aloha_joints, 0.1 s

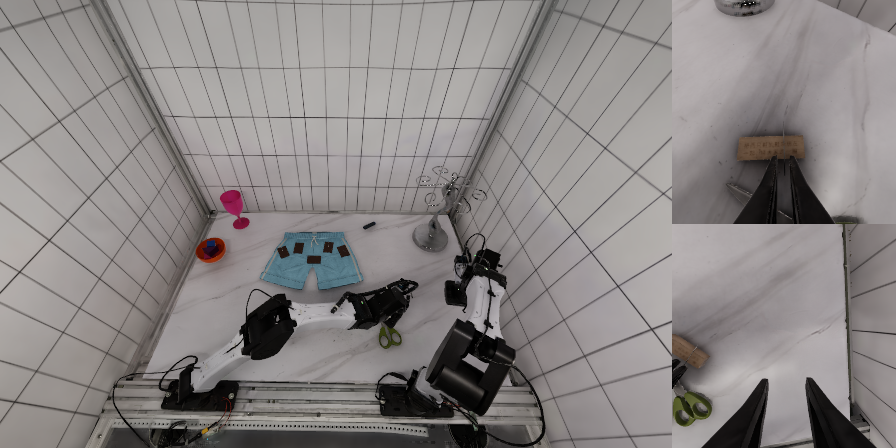R joints -32 80 60 -52 -4 -24, 261 -454 113, 29 -10 -95, -13 -99 6, 38. L joints -70 144 114 -18 -17 -17, 271 -272 30, 50 -50 -71, -71 -70 0, 10. Camera -124 -89 880, 67 2 -74, 2 -100 -1
[-1.215, 2.506, 1.990, -0.306, -0.304, -0.301, 0.11, -0.566, 1.402, 1.045, -0.903, -0.070, -0.428, 0.41]

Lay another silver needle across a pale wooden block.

[-1.216, 2.492, 2.011, -0.340, -0.304, -0.301, 0.17, -0.566, 1.402, 1.045, -0.904, -0.070, -0.428, 0.42]
